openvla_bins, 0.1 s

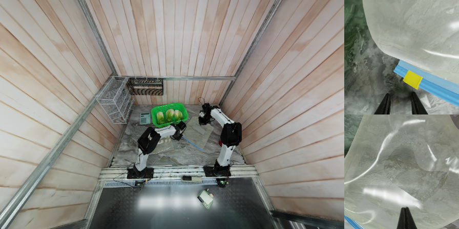R 278 100 939, -18 58 80, 98 9 16, 0. L 46 220 947, 9 44 89, 78 53 -34, 27. Camera 886, 0 -63 -77

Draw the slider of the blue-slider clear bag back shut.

128 128 128 128 128 128 0 128 128 128 128 128 128 74
